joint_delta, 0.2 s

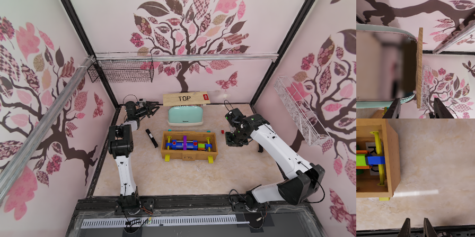R joints 23 81 82 -82 5 26, 249 -217 204, 17 -1 -98, -7 -100 0, 16. L joints 6 130 86 42 64 -91, 567 204 191, 52 -85 -2, 4 1 100, 38. Camera -128 71 888, 64 -1 -77, -2 -100 -1

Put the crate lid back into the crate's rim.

R500500500500500500499 L497500498522517509501
